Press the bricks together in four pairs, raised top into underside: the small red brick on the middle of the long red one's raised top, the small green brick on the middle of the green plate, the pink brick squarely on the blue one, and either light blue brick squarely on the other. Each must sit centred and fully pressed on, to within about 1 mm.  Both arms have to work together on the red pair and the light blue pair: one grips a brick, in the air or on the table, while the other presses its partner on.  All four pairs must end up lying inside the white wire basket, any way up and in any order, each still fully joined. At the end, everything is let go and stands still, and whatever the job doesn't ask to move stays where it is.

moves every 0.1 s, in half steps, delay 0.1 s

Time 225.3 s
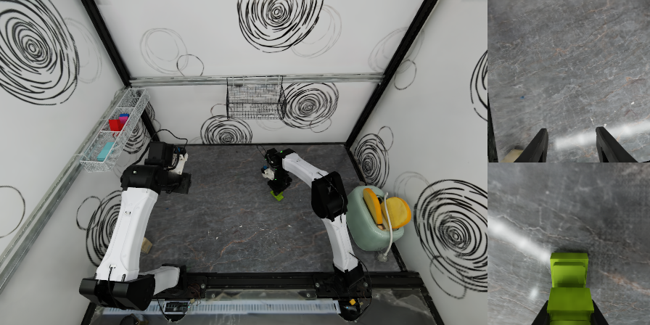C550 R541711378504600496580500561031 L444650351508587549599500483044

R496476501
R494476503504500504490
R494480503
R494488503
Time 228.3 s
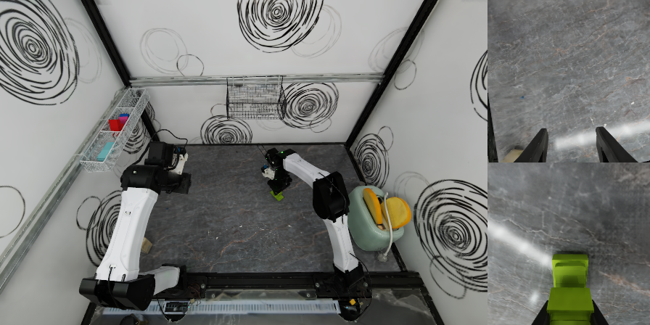C550 R540710378501600498580500560031 L444650351508587549599500483044

R501508499
R501506499
R501506499
R500506500
R500504500
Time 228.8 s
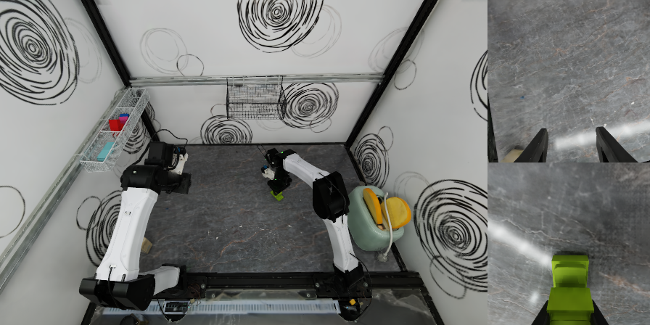C550 R540711378502600498580500560031 L444650351508587549599500483044

hold
hold
hold
hold
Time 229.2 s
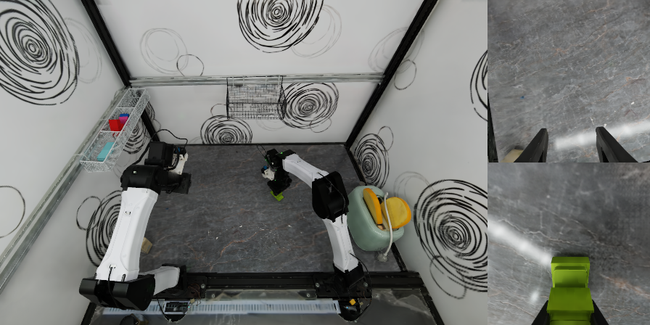C550 R541712378502600497580500560031 L444650351508587549599500483044

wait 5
R500502500
R499506499499498499490
R499510499
R500514497
R501514499497500497490
R503514500
R503514500497506497490
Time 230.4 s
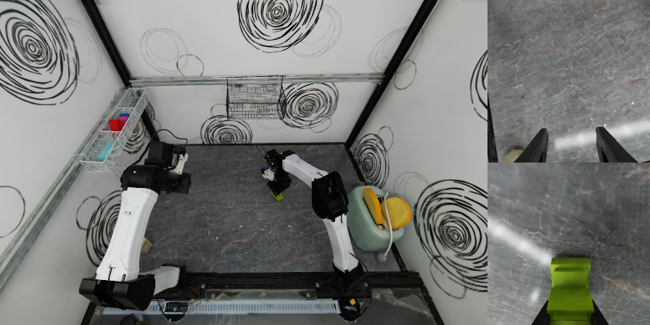C550 R541712378502600496580500560031 L444650351508587549599500483044

R503512500499510499490
R500512500499498499490
R497512500499486499490
R499512501499496499490
